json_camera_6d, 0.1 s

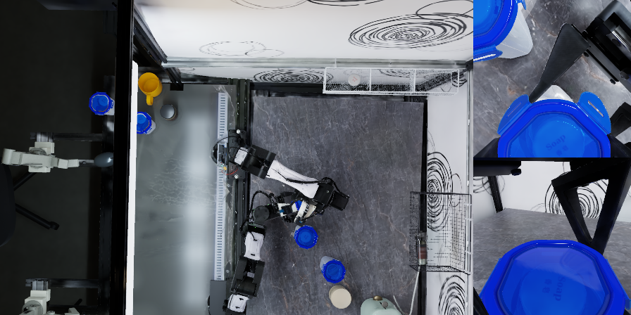R 249 175 1891, 96 -28 8, 28 96 -2, 78. L 263 174 1858, -15 32 94, -88 -48 2, 85. Camera 2016, -1 -2 -100
{"right": {"position": [0.249, 0.175, 1.891], "rotation": [0.072, -0.040, -0.997, 0.282, 0.959, -0.018], "gripper": 0.078}, "left": {"position": [0.263, 0.174, 1.858], "rotation": [-0.455, 0.817, -0.354, -0.877, -0.480, 0.020], "gripper": 0.085}}

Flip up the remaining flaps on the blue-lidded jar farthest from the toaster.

{"right": {"position": [0.249, 0.176, 1.892], "rotation": [0.071, -0.039, -0.997, 0.282, 0.959, -0.018], "gripper": 0.087}, "left": {"position": [0.262, 0.172, 1.861], "rotation": [-0.454, 0.823, -0.342, -0.877, -0.480, 0.008], "gripper": 0.080}}
